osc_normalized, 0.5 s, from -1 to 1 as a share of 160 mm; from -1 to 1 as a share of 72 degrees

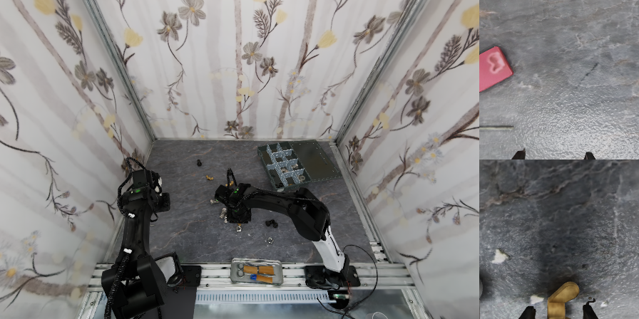R 216 57 23, 2 0 -100, -2 -100 0, 29. L 237 376 137, 37 5 -93, 17 -98 1, 40. Camera -130 69 884, 63 -1 -77, 0 -100 2

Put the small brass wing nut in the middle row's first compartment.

[0.002, 0.009, -0.037, -0.001, 0.003, -0.002, 0.48, 0.000, 0.000, 0.000, 0.000, 0.000, 0.000, 0.17]
